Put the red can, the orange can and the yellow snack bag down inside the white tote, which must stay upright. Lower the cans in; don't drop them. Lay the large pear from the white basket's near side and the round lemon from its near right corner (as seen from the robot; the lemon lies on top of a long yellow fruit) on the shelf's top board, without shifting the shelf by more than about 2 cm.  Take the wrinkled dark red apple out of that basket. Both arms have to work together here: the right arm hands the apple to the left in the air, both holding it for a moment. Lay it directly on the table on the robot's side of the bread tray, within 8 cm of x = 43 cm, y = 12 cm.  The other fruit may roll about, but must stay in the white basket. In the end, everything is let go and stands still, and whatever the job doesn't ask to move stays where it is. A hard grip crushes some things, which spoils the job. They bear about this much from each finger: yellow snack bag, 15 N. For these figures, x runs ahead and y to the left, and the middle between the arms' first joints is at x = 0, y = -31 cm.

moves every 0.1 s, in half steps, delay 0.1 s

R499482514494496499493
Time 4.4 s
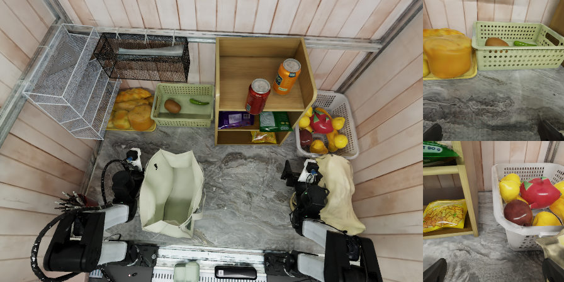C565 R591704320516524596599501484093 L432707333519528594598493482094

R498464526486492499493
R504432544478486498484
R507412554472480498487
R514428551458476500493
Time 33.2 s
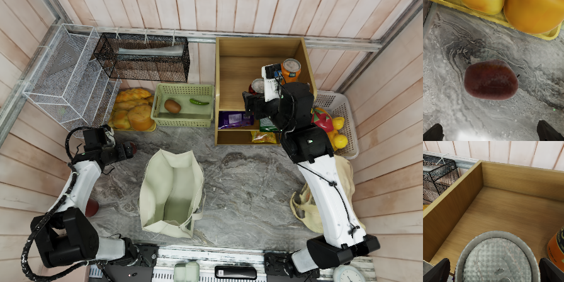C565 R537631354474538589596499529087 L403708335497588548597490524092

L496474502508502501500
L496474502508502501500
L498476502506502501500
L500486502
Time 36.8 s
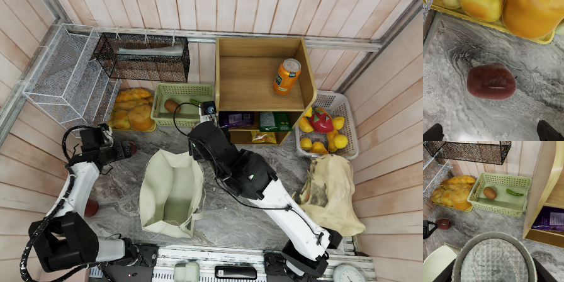C565 R493639320472560575596513525066 L403705336497586551597490523092

R465490471499514514490
R459498465497516514490
R470492472499514512490
R466498473499514512490
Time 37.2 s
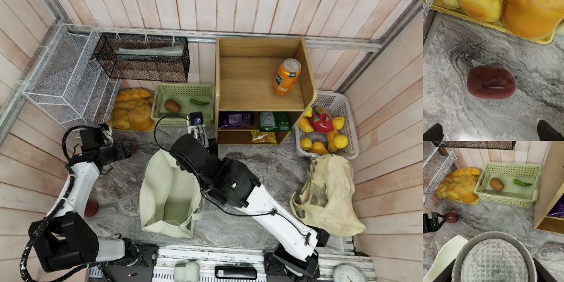C565 R484643314472564572596517523066 L403705336497586551597490523092

R470504472497516510490
R465510469495518510490
R476502476499514508490
R478514476497514506490
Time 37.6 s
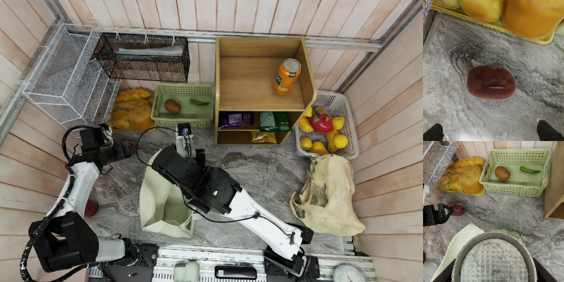C565 R476649308473568568596519519066 L403705336497586551597490523092

R484522477494516504490
R478538476492518503490
R483530483496516500490
R483536483494516499490
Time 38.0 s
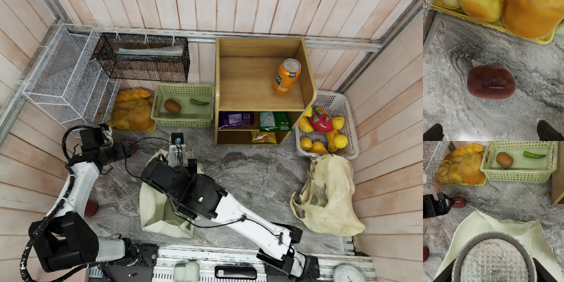C565 R471657303475572565597520515066 L403705336497586551597490523092

R489538489494516499490
R489542489494518499490
R495526492496514498490
R496540494496514494490
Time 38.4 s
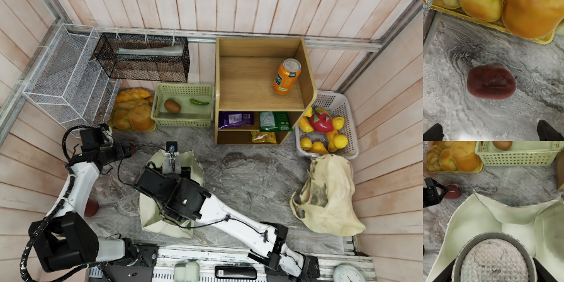C565 R467666300479577561598519509066 L403705336497586551597490523092

R498552498493514491490
R500546500493514493490
R502554502493512491490
R506556503491512489490
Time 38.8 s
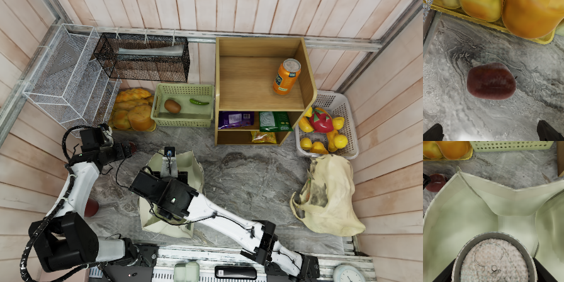C565 R465678300487581557599514503066 L403705336497586551597490523092

R508536503495510490490
R512550503493508489490
R514558503491508489490
R516540501493508491490
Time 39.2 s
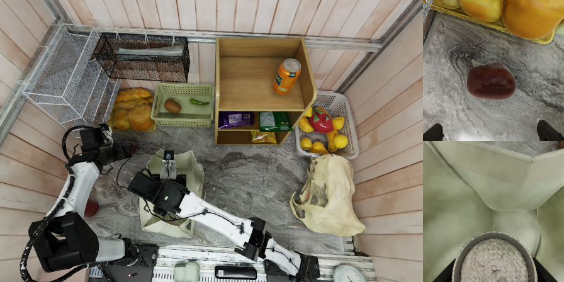C565 R464688299493585553600508500066 L403705336497586551597490523092

R510548501496504496490
R508556501496504498490
R510548501
R502514504501500512490
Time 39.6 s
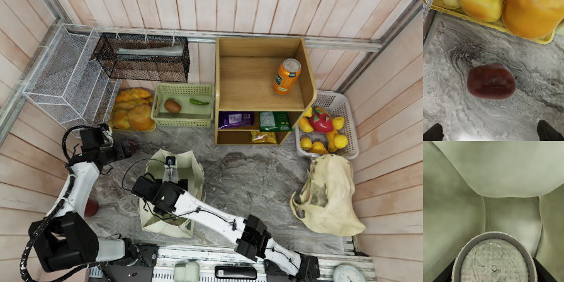C565 R466703298500588547600501499066 L403705336497586551597490523092

R493488513506498522490
R495484510504496524490
R491470513506496524490
R489454513508496521490
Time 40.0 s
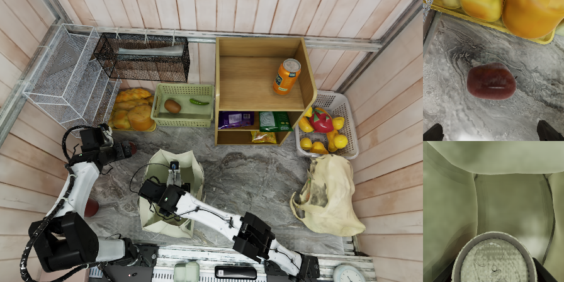C565 R466712297496590544600504500066 L403705336497586551597490523092

R491460513507496517490
R495466510507496513490
R499472510505496512490
R499478510505496512490
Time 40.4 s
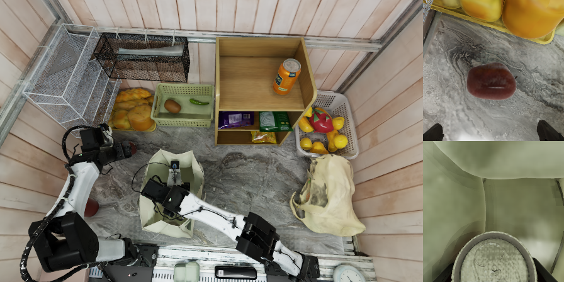C565 R465712297490589545599510502066 L403705336497586551597490523092

R499484512503496512490
R499488510503496510490
R501488510503498508490
R503488508
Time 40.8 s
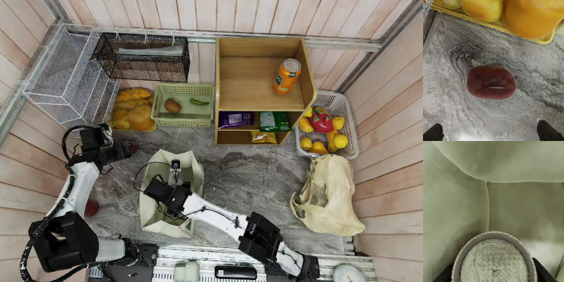C565 R464712298485588545599515504066 L403705336497586551597490523092

R504488506
R506490505
R508488503
R508490503
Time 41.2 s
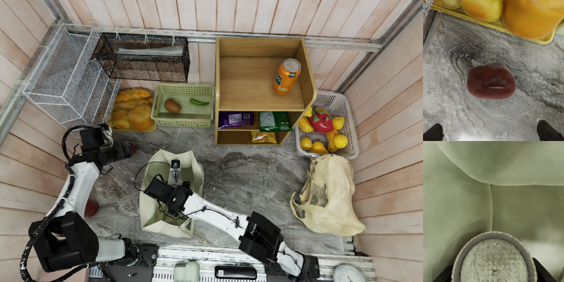C565 R463712299483587546598517504066 L403705336497586551597490523092

R508488503
R506488503
R506488503
R506490503
R506490501
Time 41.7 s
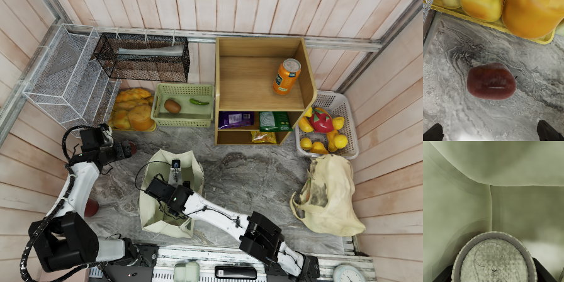C565 R463712299483587545598517504066 L403705336497586551597490523092

R506490501
R504490500
R502490500
R500490500
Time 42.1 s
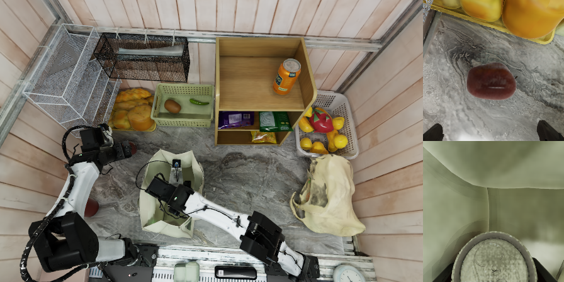C565 R464712299484588545599516505066 L403705336497586551597490523092

R498490500
R496490502
R494492502
R494494501
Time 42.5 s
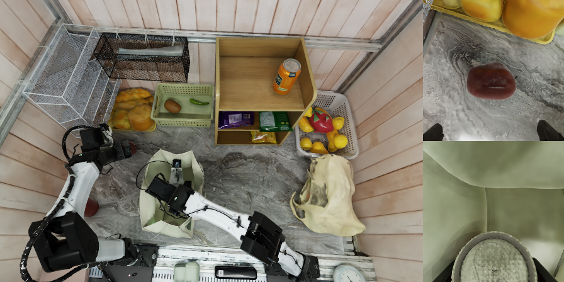C565 R465712299484588545599515504066 L403705336497586551597490523092

R494496501
R494496501
R494496501
R494496501
R496496502
R496496502
R496496502
R496496500
R496496502
R496498502
hold
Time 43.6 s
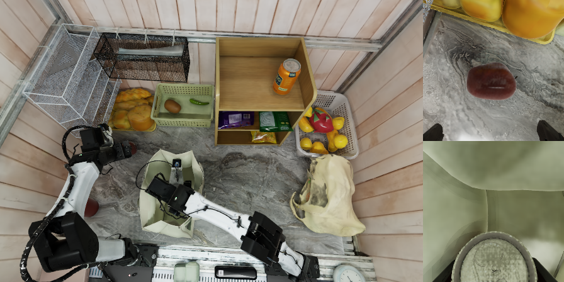C565 R465712299484587546599516504066 L403705336497586551597490523092

hold
R498498500500500500514
R498498500500500500509
R498498500500500500508
R504510498
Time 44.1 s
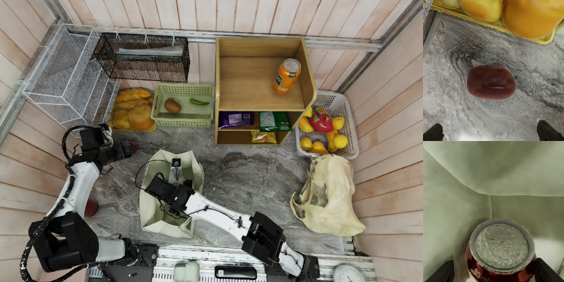C565 R464709300482586547598518504075 L403705336497586551597490523092

R507526493495498492500
R511534491493498491500
R509532491493498491500
R515510489495504484500
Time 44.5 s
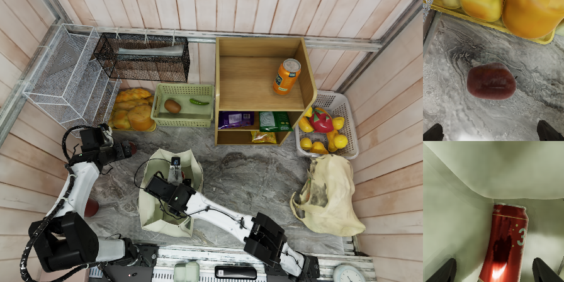C565 R463707300480585549598520504075 L403705336497586551597490523092

R519488484496508478500
R521462492498512474500
R523452492501514470500
R531456491501514470500
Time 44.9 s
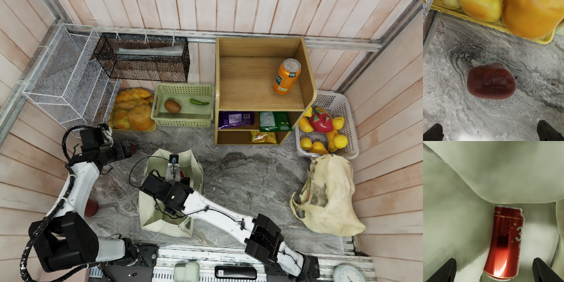C565 R463699301484585550598517502075 L403705336497586551597490523092

R540464493501512470500
R539466489502506476500
R533462489504504482500
R525458484505500490500
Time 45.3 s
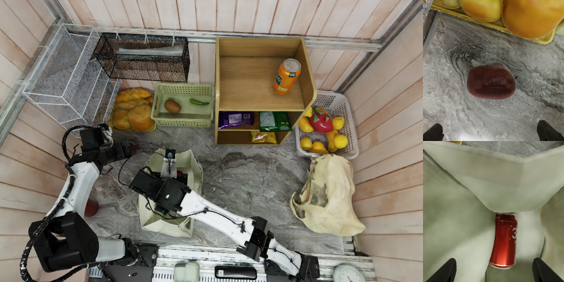C565 R464686301490584554599513498075 L403705336497586551597490523092

R515454483508496495500
R513452483510494499500
R515430483512492503500
R526392494521492510513
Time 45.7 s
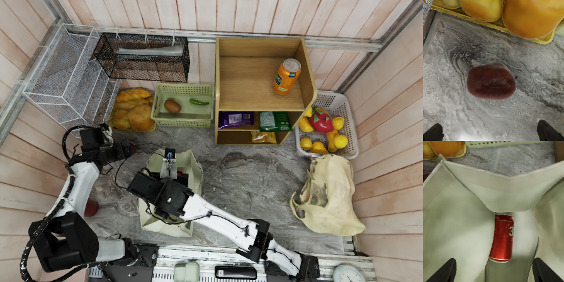C565 R465679299489582556599514499075 L403705336497586551597490523092

R537366505527494514513
R561362529533498511507
R578372548533502507500
R581406557528504500500
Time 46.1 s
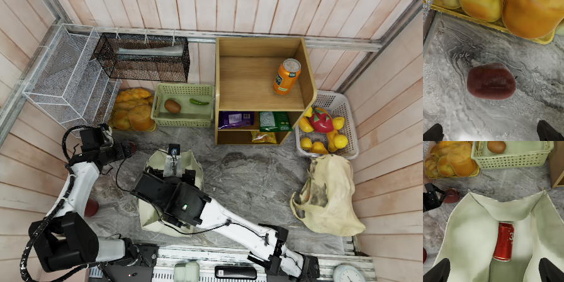C565 R470660299481574565598521504087 L403705336497586551597490523092

R578430566524508498500
R567450559522506494500
R544468540516504495500
R546466540516504495500
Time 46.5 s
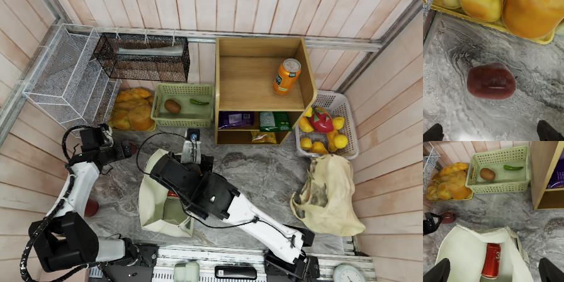C565 R483649308484567573598521502087 L403705336497586551597490523092

R554460544516504497500
R568456550518506494500
R558458541516506497500
R558458539518506498500
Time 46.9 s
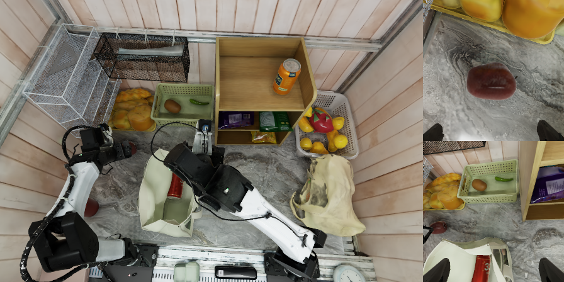C565 R492645314488563577598518500087 L403705336497586551597490523092

R558464541516504497500
R566468549516506495500
R554466544514506497500
R552468540516504495500
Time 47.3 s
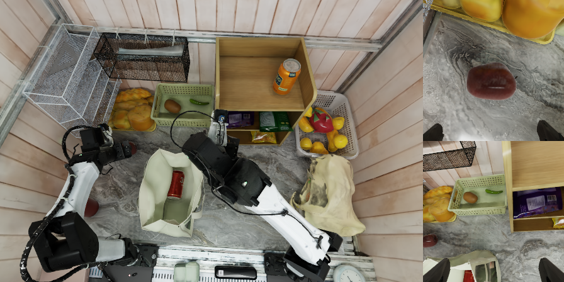C565 R502641320493559580599516497087 L403705336497586551597490523092

R556468539516504495500
R566468547515506493500
R556468541516506497500
R556468539516504497500
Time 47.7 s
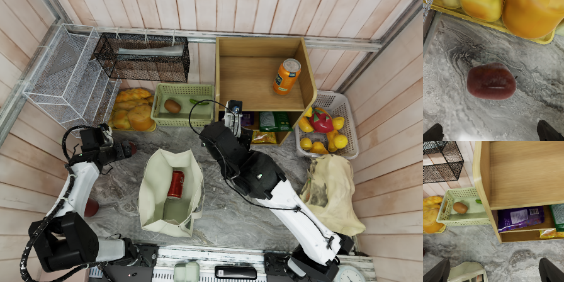C565 R512638326498555583599513494087 L403705336497586551597490523092

R556470539516502495500
R564468547515504493500
R552470540514502495500
R547472538514500495500
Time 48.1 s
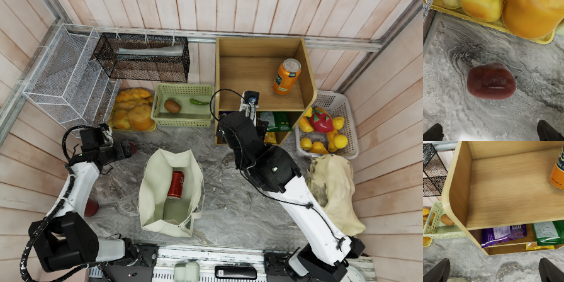C565 R524634332505551586599509489087 L403705336497586551597490523092

R549474538514500495500
R560472543516500495500
R549472538516500497500
R547470536516498497500
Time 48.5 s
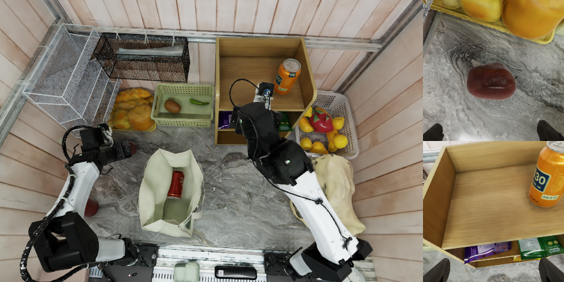C565 R534632338511547588599506485087 L403705336497586551597490523092

R548468540518498494500
R558468545518500494500
R547472538516500495500
R541470535516498495500
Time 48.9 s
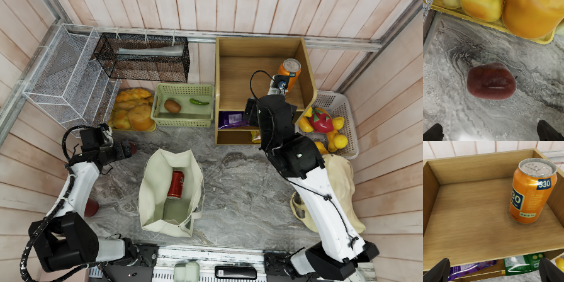C565 R545630344516542589598503482087 L403705336497586551597490523092

R537470533516496495500
R537472533516496497500
R537474531516498497500
R520476522514496499500
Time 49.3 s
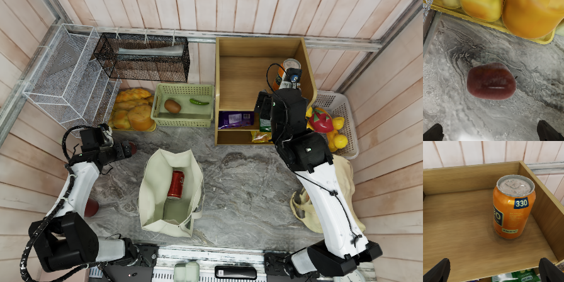C565 R553628348519538590598500479087 L403705336497586551597490523092

R512478519514494499500
R511478517512494499500
R513480517512496499500
R513478515512496499500
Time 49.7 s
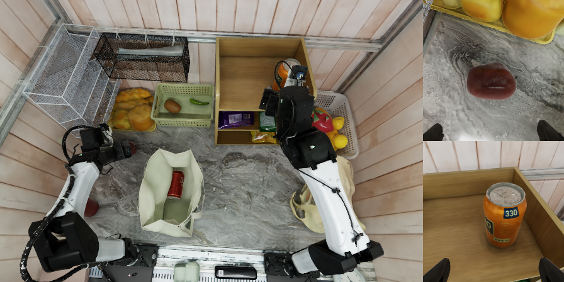C565 R556627351520536591598499479087 L403705336497586551597490523092

R509478515512496499500
R509482513510496499500
R511482515510496501500
R507484513510496501500
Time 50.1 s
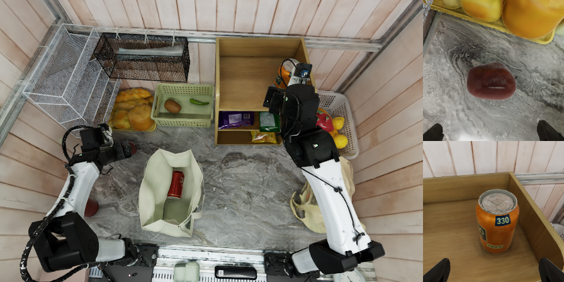C565 R559626352521534592598498478087 L403705336497586551597490523092

R501486512508496501500
R495488510508496501500
R495488508508496501500
R495488508508496501500
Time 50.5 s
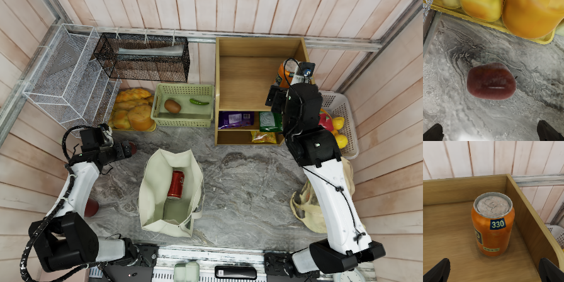C565 R561626353522533592597498478087 L403705336497586551597490523092

R493490509508496501500
R495492506506496501500
R496492504
R498492500
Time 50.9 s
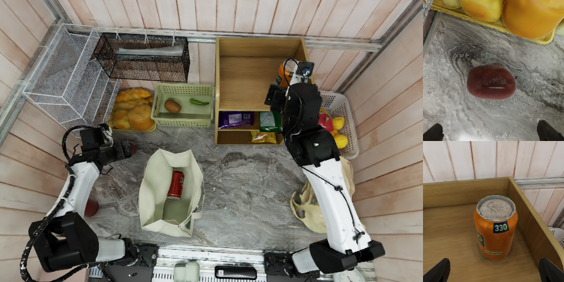C565 R560625354520531593598499479087 L403705336497586551597490523092

R502496500
hold
hold
hold
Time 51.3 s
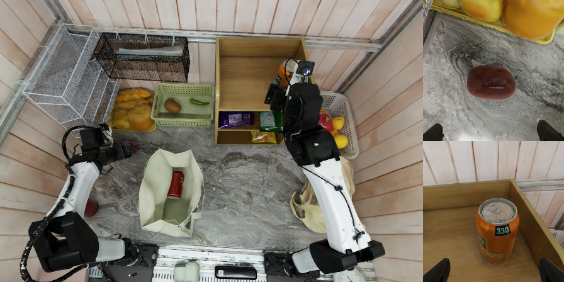C565 R560625354520530593598499480087 L403705336497586551597490523092

hold
hold
hold
hold
hold
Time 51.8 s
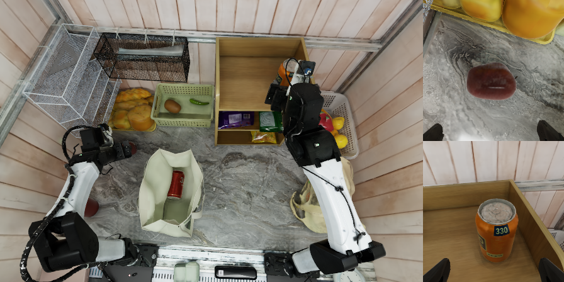C565 R560624354520529594598499480087 L403705336497586551597490523092

hold
R504506520
R509512537
R515518561
R513522577
R504526574
R499524564
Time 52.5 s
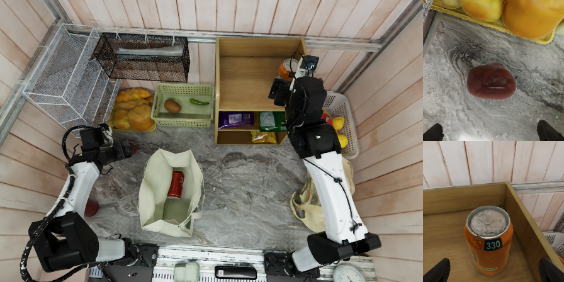C565 R564626360521530593598499478087 L403705336497586551597490523092

R497514554
R498504548
R498506544
R497510536
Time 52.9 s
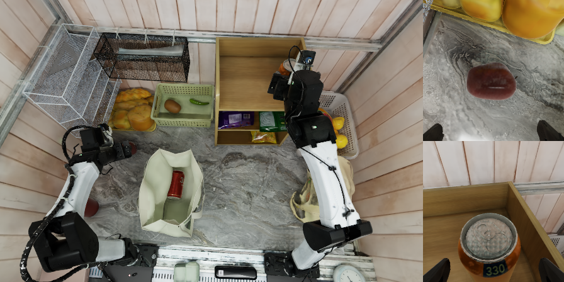C565 R564628366520530593598499479087 L403705336497586551597490523092

R497512534
R497512534
R499512536
R499514536
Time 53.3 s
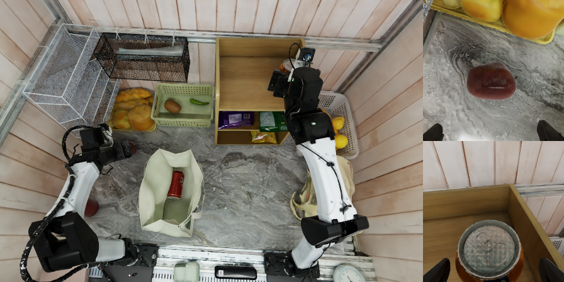C565 R565628369520530593598500479087 L403705336497586551597490523092

R499518532
R496516526
R494514523
R494510521
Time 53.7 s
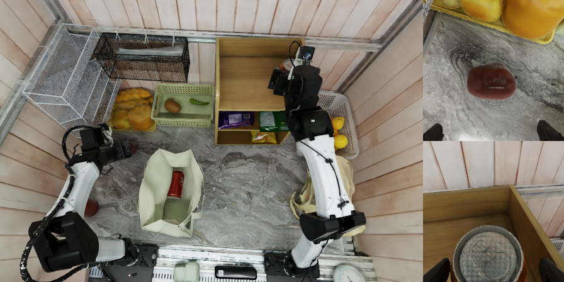C565 R565629371520530593598500479087 L403705336497586551597490523092

R496510518
R496514518
R496516518
R495516516
